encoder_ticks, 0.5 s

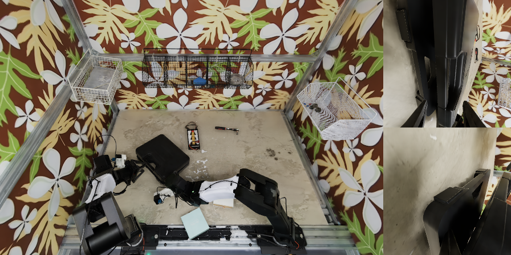R joints 70 122 71 12 23 -73, 240 179 37, 59 53 -60, 44 41 80, 0. L joints 29 73 32 -25 54 -29, 273 299 94, 59 -60 -55, 38 -39 84, 47. Camera -117 67 883, 63 0 -78, 0 -100 0
2843,3440,2853,2182,2306,1214,0,2377,2880,2413,1767,2659,1722,47

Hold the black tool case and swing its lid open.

2843,3442,2858,2168,2303,1214,0,2314,2919,2380,1906,2633,1630,46
